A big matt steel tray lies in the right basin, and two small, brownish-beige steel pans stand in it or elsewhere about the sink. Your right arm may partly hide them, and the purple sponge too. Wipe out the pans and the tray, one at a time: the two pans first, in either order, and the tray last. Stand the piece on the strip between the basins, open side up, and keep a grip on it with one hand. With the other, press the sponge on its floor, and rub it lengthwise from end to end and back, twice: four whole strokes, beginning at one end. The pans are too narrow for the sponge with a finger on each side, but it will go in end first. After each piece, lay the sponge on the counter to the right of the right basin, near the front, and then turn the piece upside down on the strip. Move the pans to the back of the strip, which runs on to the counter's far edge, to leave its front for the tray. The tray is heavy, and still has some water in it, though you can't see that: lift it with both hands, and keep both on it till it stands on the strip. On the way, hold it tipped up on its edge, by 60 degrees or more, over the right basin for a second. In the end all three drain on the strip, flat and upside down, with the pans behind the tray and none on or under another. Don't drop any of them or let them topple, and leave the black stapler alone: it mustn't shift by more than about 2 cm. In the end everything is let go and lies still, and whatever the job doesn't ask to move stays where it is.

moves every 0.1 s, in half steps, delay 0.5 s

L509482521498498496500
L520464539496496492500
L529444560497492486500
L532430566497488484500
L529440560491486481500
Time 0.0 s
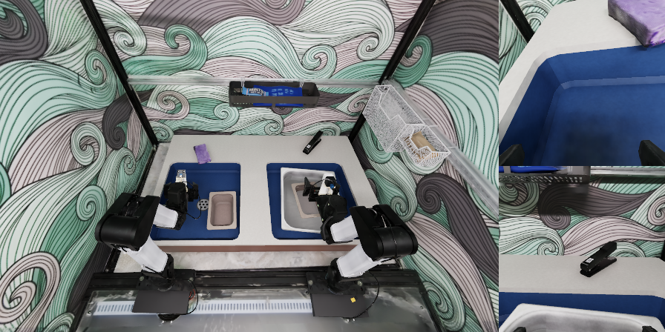C551 R573671379497505600600498503092 L425689383478539589597519515093

L525454551487484481500
L525464551483482481500
L525474553479480481500
L527490558473478480500
L525500557471478482500
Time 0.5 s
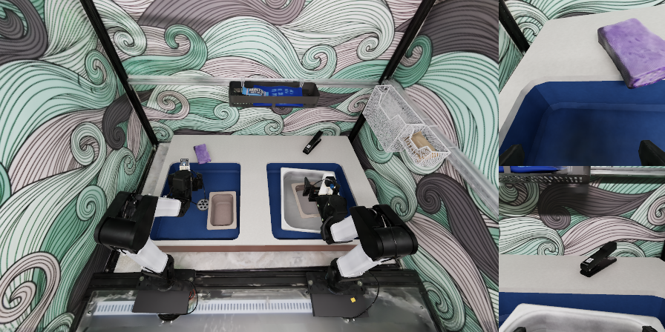C551 R573671379497505600600498503092 L431679395480542589598513517093

L514512531477482489500
L511518527478482491500
L507520524478484493500
L510508539482484493500
L507500526490488495500
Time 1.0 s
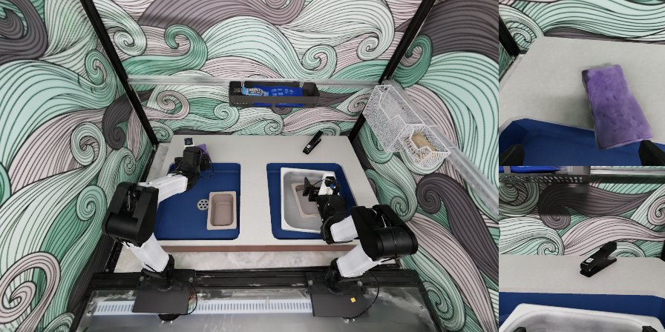C551 R573671379497505600600498503092 L438670410478551583597502525093

L505502516490490497500
L503506514492490500500
L505504522492490500500
L503502520494492500500
L503500518496492500500
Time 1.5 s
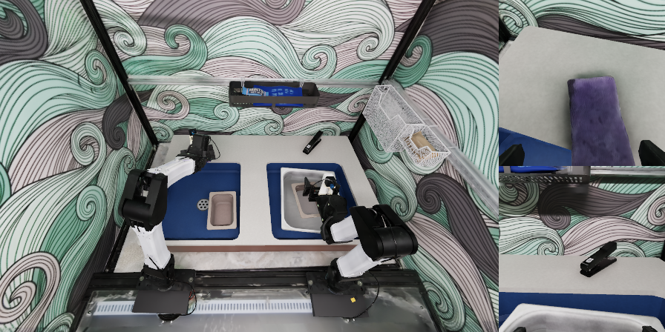C551 R573671379497505600600498503092 L441671418475560576595499532093

L501498516496492500500
L503498518496492500500
L503498516496494500500
L501500510498494502500
L500500504
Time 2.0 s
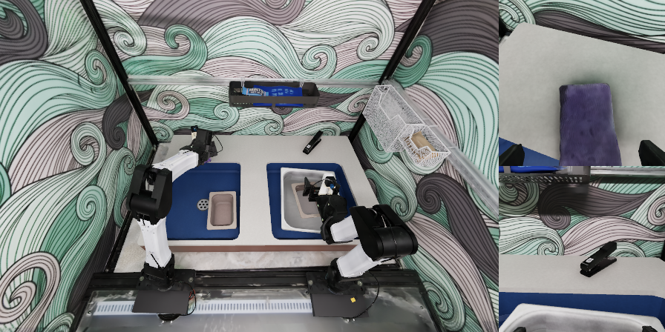C551 R573671379497505600600498503092 L442672421474563573594499534093

hold
L500498504
L498498504
L498496506
L500496504
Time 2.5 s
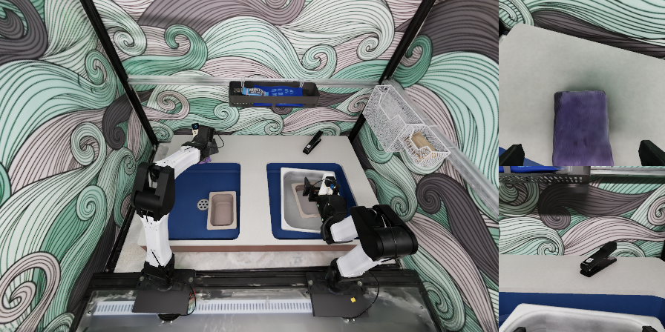C551 R573671379497505600600498503092 L442672423473565571593499536093

L500496502
hold
hold
hold
hold
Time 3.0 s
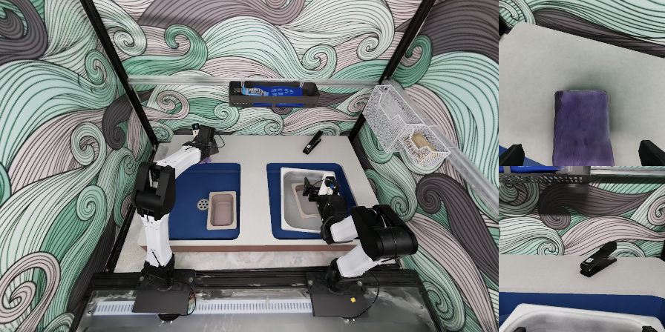C551 R573671379497505600600498503092 L442672424472565571593499537093

hold
L495524510
L493550520
L493564520
L497568514
L494554506
L494540504
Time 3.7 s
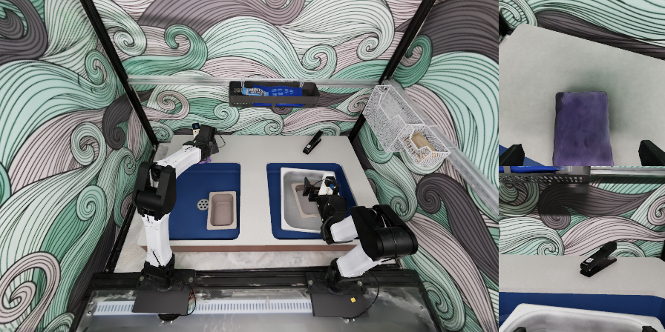C551 R573671379497505600600498503092 L442672424471565571593500538093

L494524504502502498479
L494516502502502498479
L492512500500502498488
L492514498
L492514496
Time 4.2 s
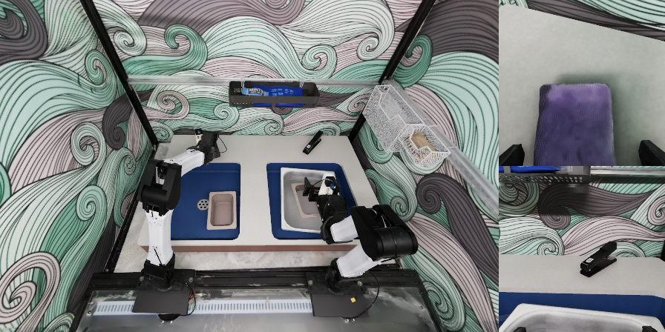C551 R573671379497505600600498503092 L443683426471565570593500538093

L492514496
L494512496498502500460
L498504500500502500460
L500502500500502500460
L500500500500502500460
